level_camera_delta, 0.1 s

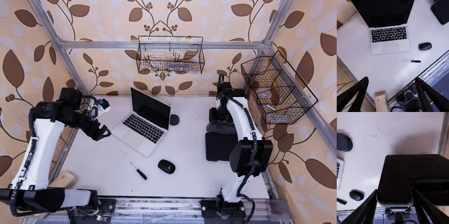R 253 692 495, 2 98 18, 99 0 -12, 66. L -299 595 398, 30 89 34, 75 -1 -66, 93. Camera 888, -1 77 63, 100 1 0

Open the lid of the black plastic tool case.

R501497500489498501459 L500500500500500500500
